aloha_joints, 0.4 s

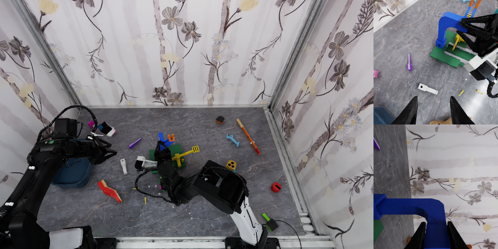R joints 57 119 53 68 44 -90, 368 51 159, 97 23 0, 0 -1 100, 26. L joints 6 73 63 -49 36 44, 312 239 216, 45 -54 -71, -76 -65 0, 39. Camera -128 -65 903, 64 0 -77, 0 -100 0
[0.096, 1.278, 1.096, -0.853, 0.632, 0.760, 0.44, 1.003, 2.083, 0.925, 1.181, 0.762, -1.573, 0.29]

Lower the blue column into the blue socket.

[0.096, 1.278, 1.096, -0.853, 0.632, 0.760, 0.45, 1.005, 2.078, 0.930, 1.188, 0.764, -1.571, 0.46]
